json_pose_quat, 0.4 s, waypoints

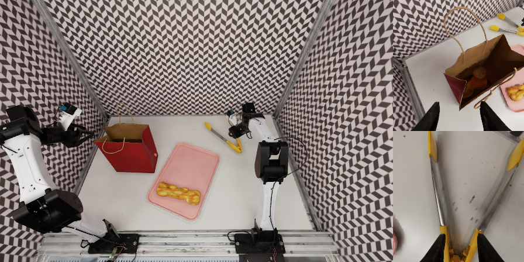R 525 -252 83, 39 28 -88, 56 -83 -2, 42. L 339 390 336, 66 -41 -63, -53 -85 -1, 49. Camera -104 -58 878, 63 1 -78, 0 -100 -2
{"right": {"position": [0.525, -0.252, 0.083], "rotation": [0.081, -0.927, -0.282, -0.234], "gripper": 0.042}, "left": {"position": [0.339, 0.390, 0.336], "rotation": [0.117, 0.867, -0.252, 0.414], "gripper": 0.049}}

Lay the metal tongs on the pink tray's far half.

{"right": {"position": [0.521, -0.215, 0.040], "rotation": [0.099, -0.901, -0.357, -0.225]}, "left": {"position": [0.339, 0.390, 0.335], "rotation": [0.118, 0.867, -0.252, 0.414], "gripper": 0.050}}
